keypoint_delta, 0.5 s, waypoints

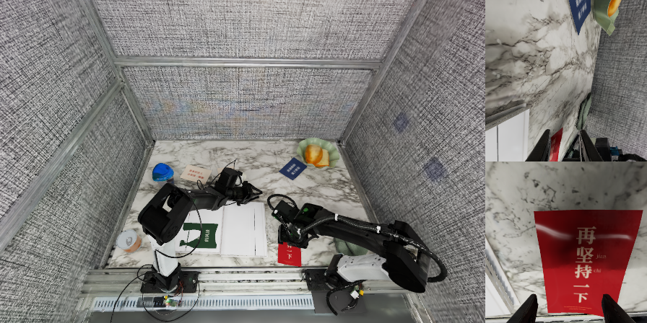R 197 822 270, -5 100 1, 99 5 -16, 59. L 81 779 464, 86 46 23, 45 -89 10, 27. Camera 868, 1 77 64, 100 -2 0

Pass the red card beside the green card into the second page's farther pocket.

R506504500506504498515496496 L507499500504493493501502492
